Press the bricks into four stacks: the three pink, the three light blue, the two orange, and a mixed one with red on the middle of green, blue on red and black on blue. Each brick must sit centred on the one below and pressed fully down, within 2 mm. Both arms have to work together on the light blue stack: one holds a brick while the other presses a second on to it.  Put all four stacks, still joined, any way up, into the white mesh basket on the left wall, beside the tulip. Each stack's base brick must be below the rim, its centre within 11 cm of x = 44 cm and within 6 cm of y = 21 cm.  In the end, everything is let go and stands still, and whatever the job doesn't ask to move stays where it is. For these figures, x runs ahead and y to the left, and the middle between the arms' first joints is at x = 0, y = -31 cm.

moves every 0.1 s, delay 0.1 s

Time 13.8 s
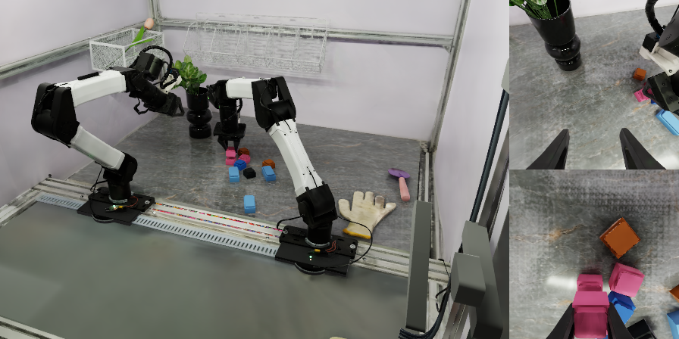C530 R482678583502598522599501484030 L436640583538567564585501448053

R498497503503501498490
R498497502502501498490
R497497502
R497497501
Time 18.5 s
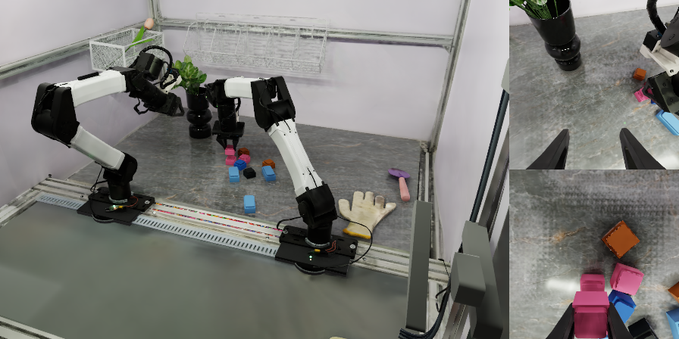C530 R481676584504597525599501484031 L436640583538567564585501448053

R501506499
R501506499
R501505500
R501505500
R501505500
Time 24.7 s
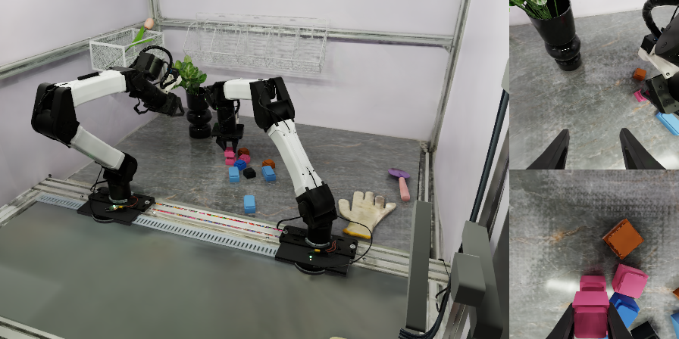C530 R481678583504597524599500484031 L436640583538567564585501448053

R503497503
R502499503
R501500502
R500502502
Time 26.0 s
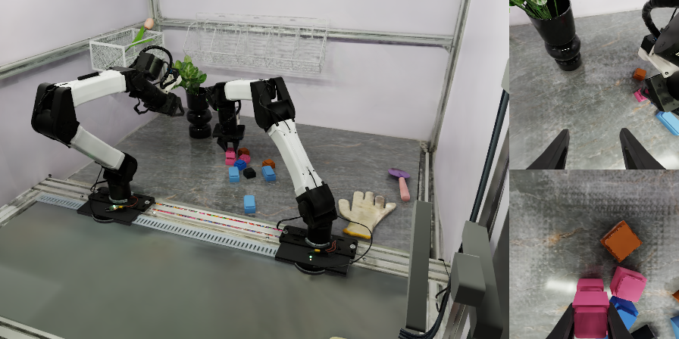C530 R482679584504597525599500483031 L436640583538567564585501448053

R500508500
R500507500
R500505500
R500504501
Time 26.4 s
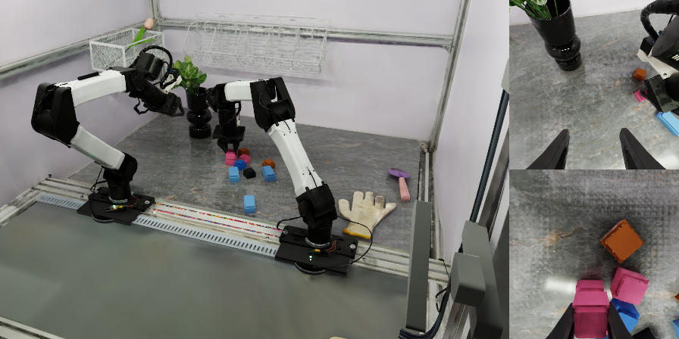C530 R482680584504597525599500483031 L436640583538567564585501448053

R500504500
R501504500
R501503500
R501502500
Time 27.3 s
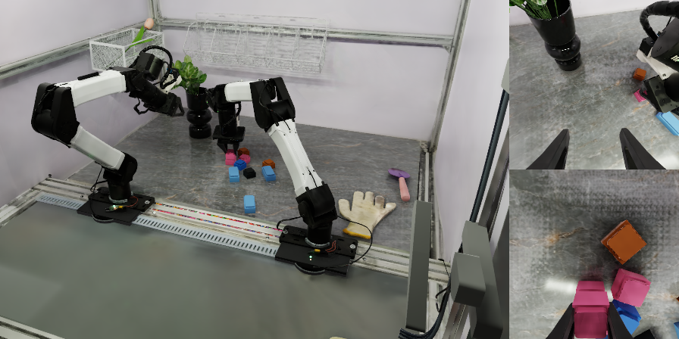C530 R482681584504597525599500484031 L436640583538567564585501448053

R500502500
R501502500
R501502500
R500496500
R500489500
R498487499
R496485498500499500490
R495486498
R496488498
R496490499
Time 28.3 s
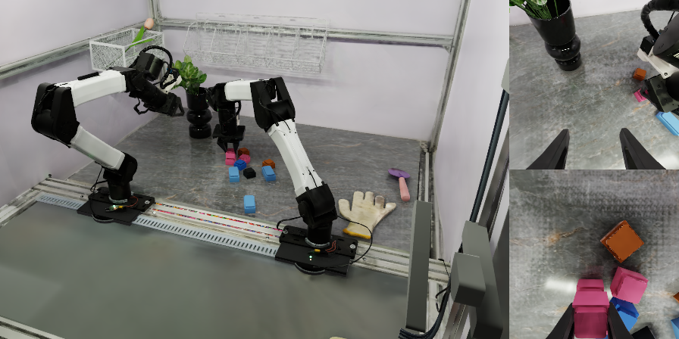C530 R482680584504597524599500484031 L436640583538567564585501448053

R497489500
R496491500
R496492500
R497495500
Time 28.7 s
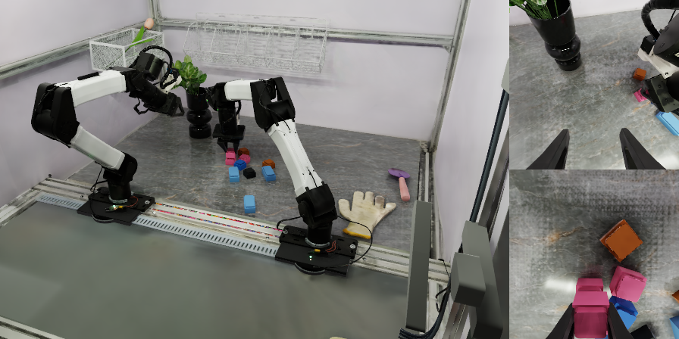C530 R482679584504597524599500484031 L436640583538567564585501448053

R498498499
R498499499
R498500499
R498502499
R498502499
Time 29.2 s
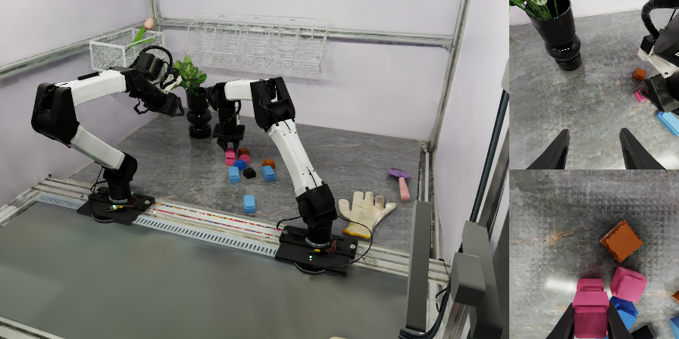C530 R482679584504597524599500484031 L436640583538567564585501448053

R497502499
R497501500
R497501500
R498502499
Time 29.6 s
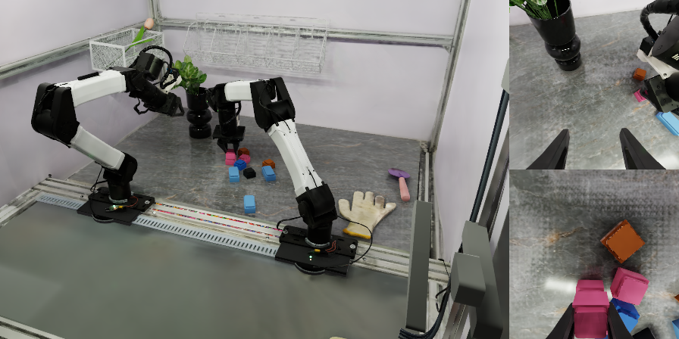C530 R482680584504597524599500484031 L436640583538567564585501448053

R498503499
R498503499
R498503499
R498503499
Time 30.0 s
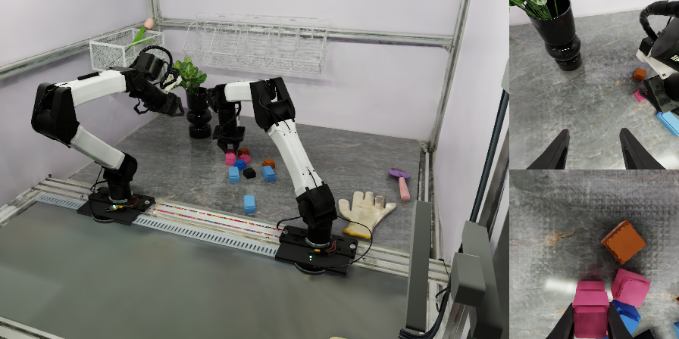C530 R482681584504597525599500484031 L436640583538567564585501448053

R498503499
R498502499
R498503499
R498502499
R498502499
R498502499
R498502499
R498502499
R498502499
R498502499
R498502499
R499496499
R500489500
R499487499
R498485499
R497486499
R497487500
R498490499
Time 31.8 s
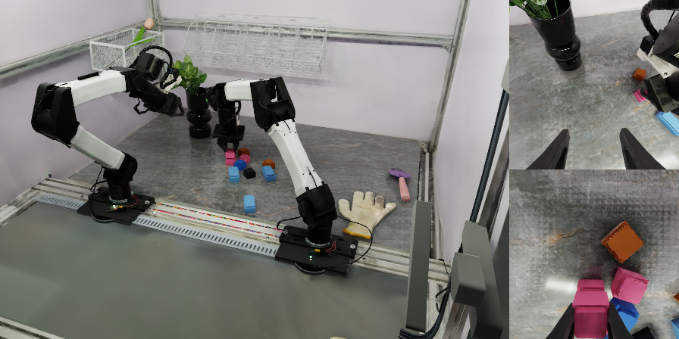C530 R482680584504597525599500484031 L436640583538567564585501448053

R498491499
R498492499
R498494499
R498496499
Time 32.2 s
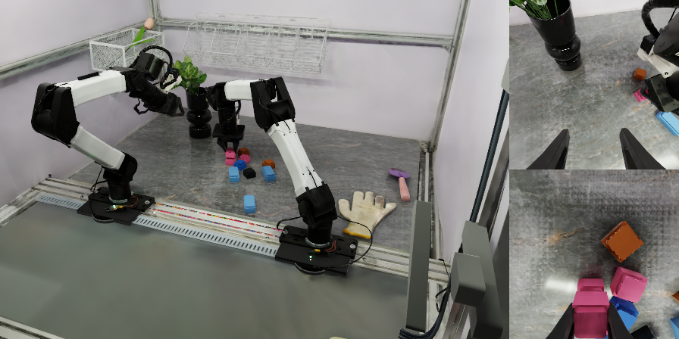C530 R482679584504597524599500484031 L436640583538567564585501448053

R499500499
R499501499
R500502500
R500503500
R500504500
R499505500
R500506499
R500507499
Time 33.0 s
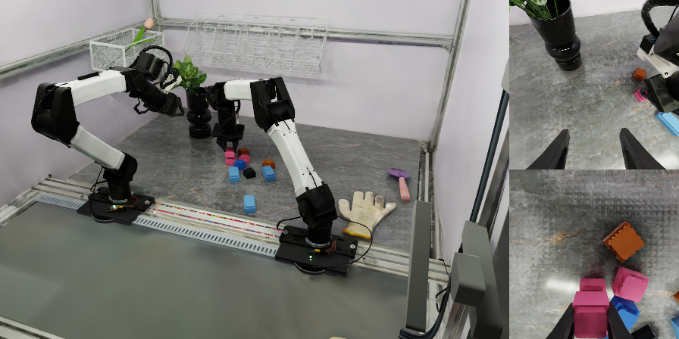C530 R481679584504597525599500485031 L436640583538567564585501448053

R500508499
R500506499
R500507499
R500506499
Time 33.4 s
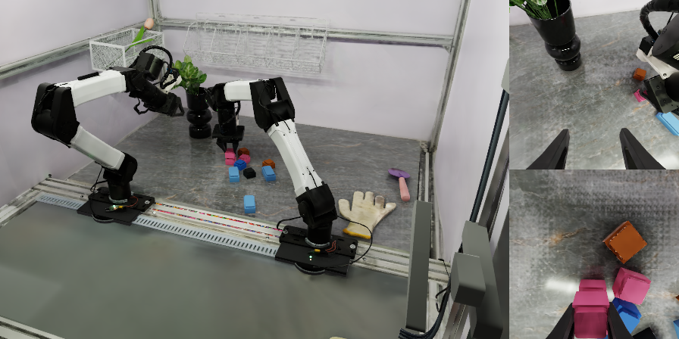C530 R481680584504597525599500485031 L436640583538567564585501448053

R500504500
R499503500
R499503500
R500503500
R500503499
R500503499
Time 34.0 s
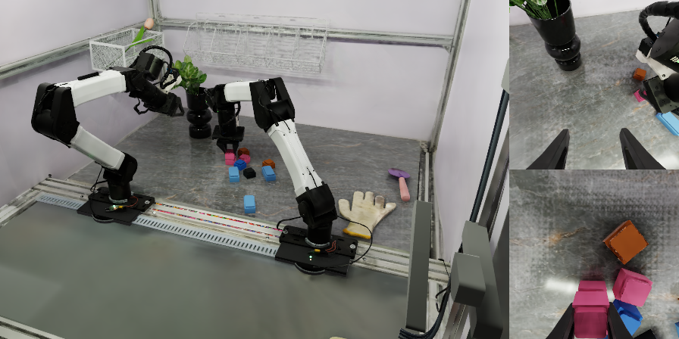C530 R481681584504597525599500485031 L436640583538567564585501448053

R500503499
R500502499
R500502499
R500502499
R500502499
R500502499
R500496499
R500489500
R502487501500501500490
R505485501
R504486502
R504487503
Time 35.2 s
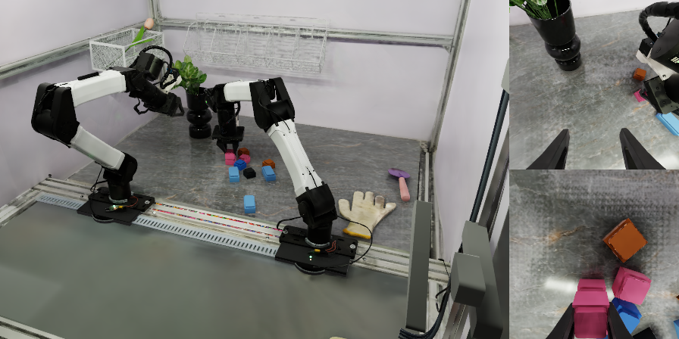C530 R481681584504597524599499485031 L436640583538567564585501448053

R503487503
R503487504
R503488504
R503490504
R502492504
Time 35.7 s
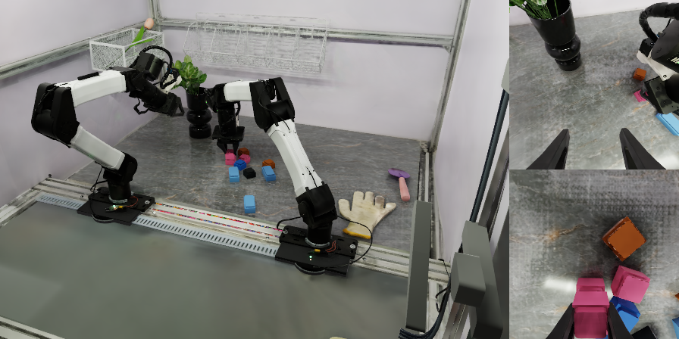C530 R482680583505597524599499485031 L436640583538567564585501448053

R501494503
R501496503
R501497503
R501498503
R501499503
R501500502
R501501502
R502502502
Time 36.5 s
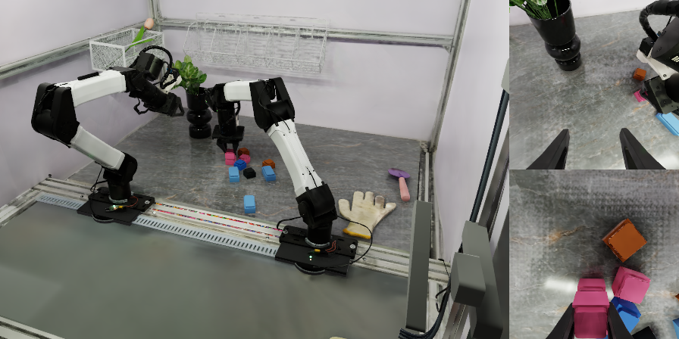C530 R482681583504597524599499485031 L436640583538567564585501448053

R501502502
R501502502
R502503501
R502503501
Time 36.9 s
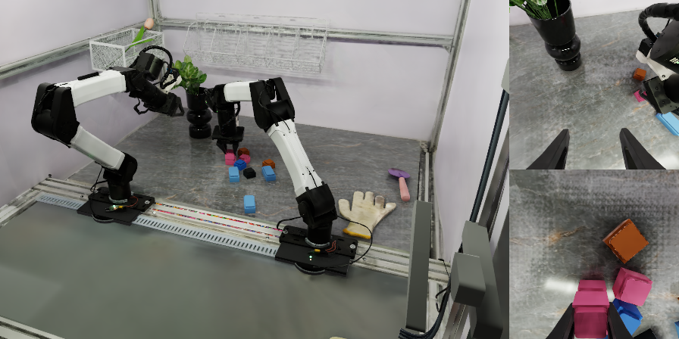C530 R481681584504597525599500485031 L436640583538567564585501448053

R502503500
R502502500
R502502500
R502502500
R502502500
R502502500
R502502500
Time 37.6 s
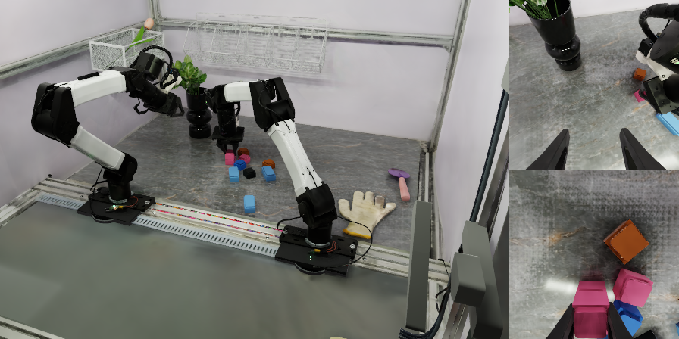C530 R481681584504597525599500485031 L436640583538567564585501448053

R502502500
R502502500
R502502500
R502502500
R502502500
R502502500
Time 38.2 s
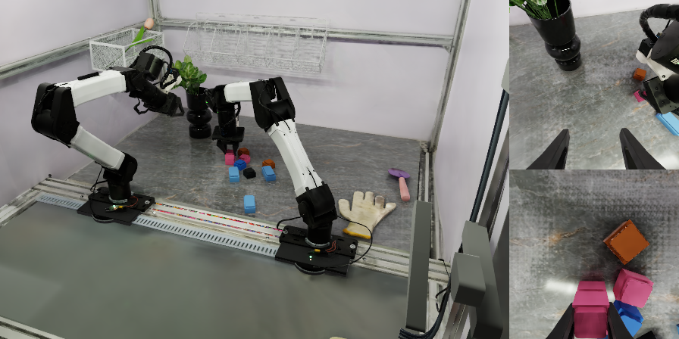C530 R481681584504597526599500485031 L436640583538567564585501448053

hold
hold
hold
hold
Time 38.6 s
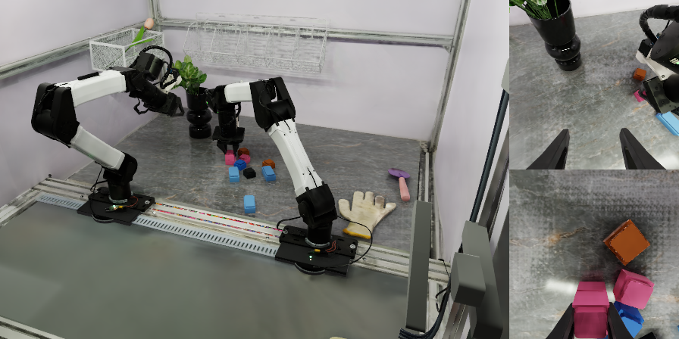C530 R482681584503597525599501484031 L436640583538567564585501448053

hold
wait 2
R499504498497500498490
R499508498494499495490
R500511497493499495490
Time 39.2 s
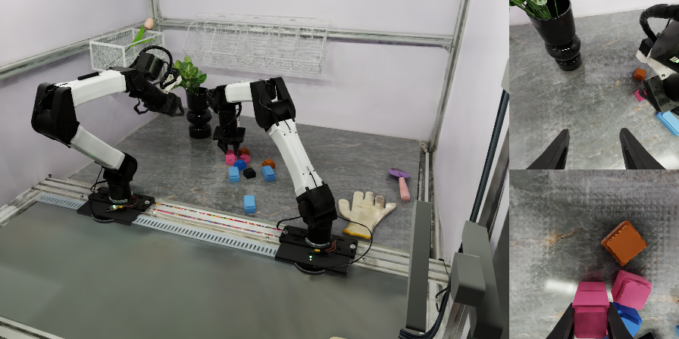C530 R482682584504597524599500484031 L436640583538567564585501448053

R501513495493499495490
R502514492496500497490
R502516492499499499490
R503517491501499500490
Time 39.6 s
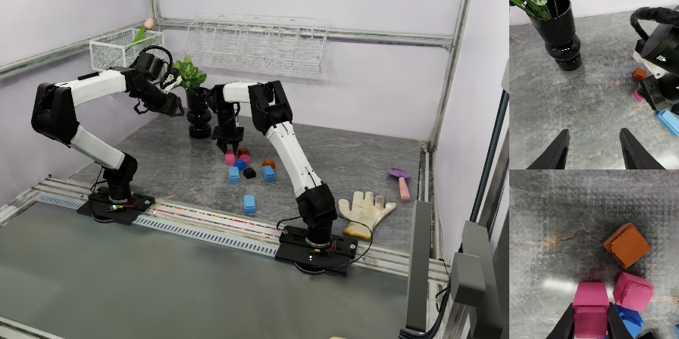C530 R481682585505597522599498484031 L436640583538567564585501448053

R503517491502499501490
R502517493498499498490
R501518494494499496490
R501518493492500495490
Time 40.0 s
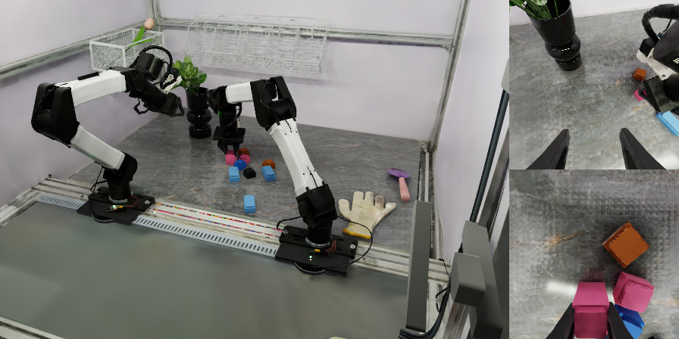C530 R482682585503596527599502484031 L436640583538567564585501448053

R502518492493500495490
R501508495497500497490
R500499498501500499490
R500500497
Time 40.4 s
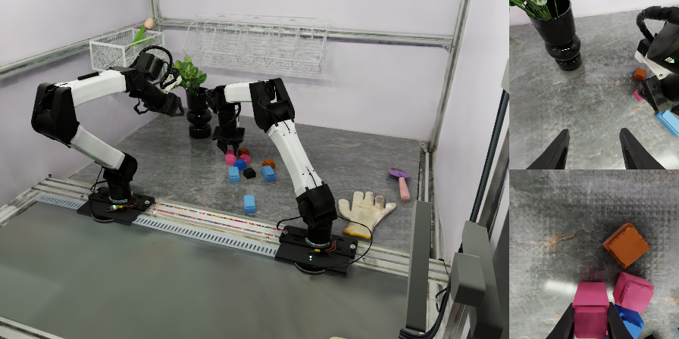C530 R482682585504597525599500484031 L436640583538567564585501448053

R501500497
R501500498
R501501498
R501500497
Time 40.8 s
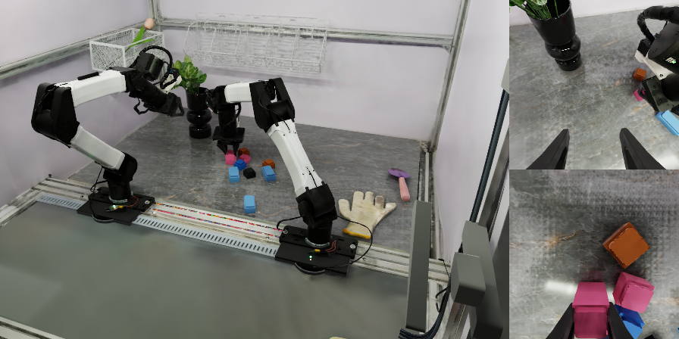C530 R482682585504597525599500484031 L436640583538567564585501448053

R500500497
R501500498
R502501498
R502501498
R502501499
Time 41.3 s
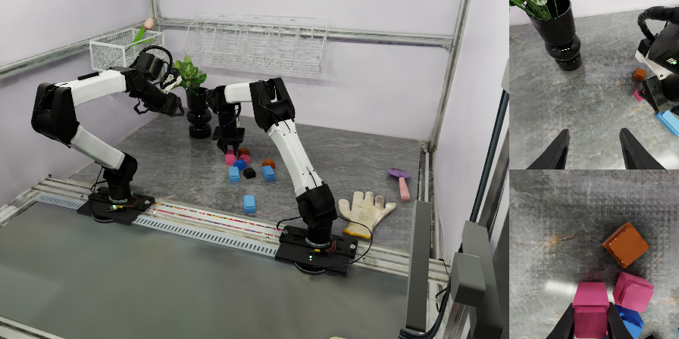C530 R482682585504597526599500484031 L436640583538567564585501448053

R502500499
R502501499
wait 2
R502487500
R502473500500501500490
R510463501500508500490
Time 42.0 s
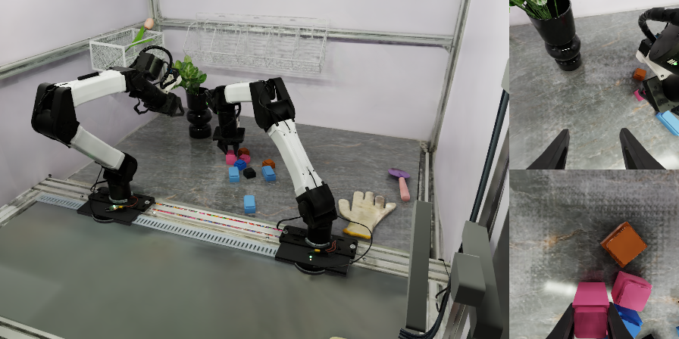C530 R483682584506597525599498484031 L436640583538567564585501448053

R514456506502515503490
R517467507503518504490
R520480506502518503490
R516487505503516504490
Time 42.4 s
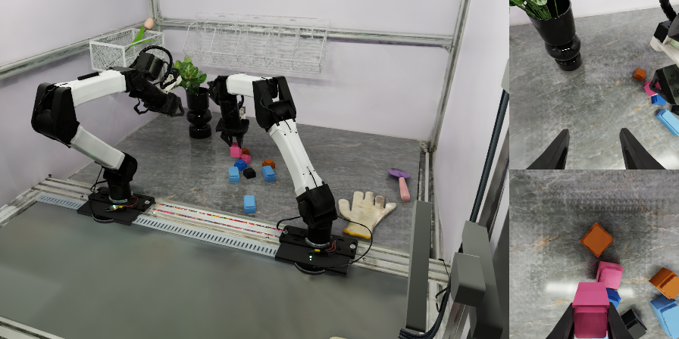C530 R488674583511597522596496472031 L436640583538567564585501448053

R510487506504513504490
R504486506505509505490
R501484508506507505490
R500486509506505505490
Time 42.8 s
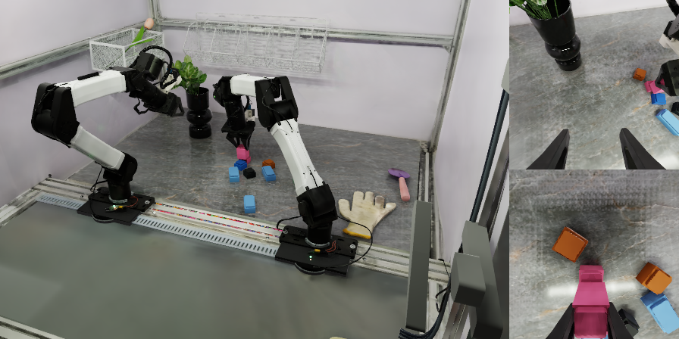C530 R493676582515597518592493461031 L436640583538567564585501448053

R501486510506505506490
R502489511506505506490
R502489511506504505490
R500489510506503505490
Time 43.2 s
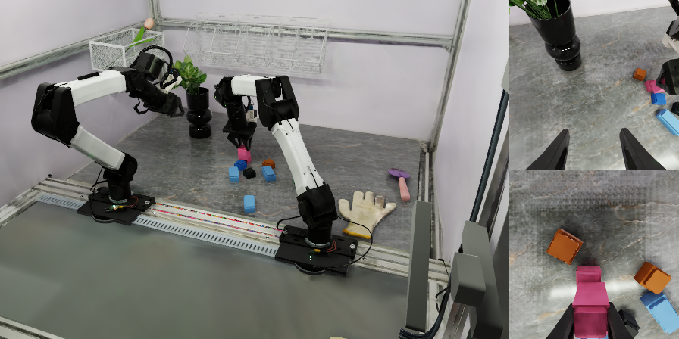C530 R494676583516597519590494458031 L436640583538567564585501448053

R498488510505502505490
R497488509505501505490
R497488509505501505490
R497488509505501504490
